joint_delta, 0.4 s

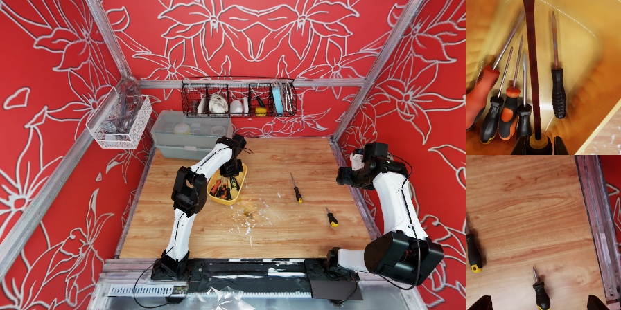R joints -16 77 75 -63 -2 -3, 292 -394 214, 41 -11 -91, -24 -97 1, 70. L joints -29 125 112 -71 -1 -38, 392 92 104, 8 -3 -100, 15 -99 4, 20. Camera -124 78 890, 64 1 -77, 0 -100 -1

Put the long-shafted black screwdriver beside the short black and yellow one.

R500500500500500500501 L496495495502504498480
